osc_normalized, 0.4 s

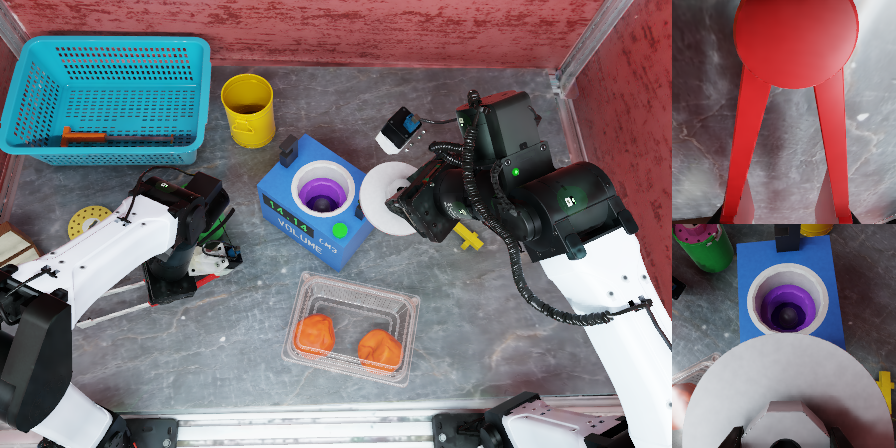R 296 -124 289, 40 45 -80, 75 -66 0, 36. L 238 240 57, -13 34 -93, -95 -32 2, 43. Camera 13 2 851, 39 -6 -92, -2 -100 6

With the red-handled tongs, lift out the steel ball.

[0.000, 0.000, 0.000, 0.000, 0.000, 0.000, 0.42, 0.001, -0.002, 0.001, 0.005, -0.008, 0.000, 0.08]
